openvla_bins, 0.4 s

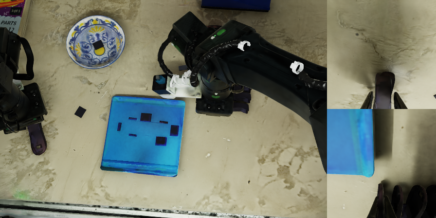R 99 -14 880, 5 30 95, 12 -95 30, 8. L -266 23 882, 4 31 95, 93 -36 8, 28. Camera 860, -4 -31 -95

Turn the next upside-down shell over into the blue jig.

125 119 108 132 125 128 61 127 117 108 134 128 127 0
